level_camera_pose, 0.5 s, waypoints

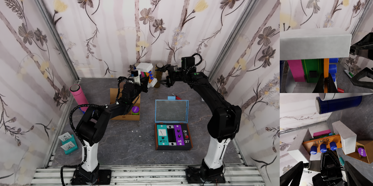R 124 589 605, -83 40 39, 27 90 -34, 75. L 55 619 616, 59 -11 80, 73 -34 -59, 7. Camera 882, 1 78 62, 100 -1 0
R531647401417540539527590466075 L514655404559489580573466441007

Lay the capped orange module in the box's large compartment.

R539652402422549539537587467035 L511653402566501575572474436000
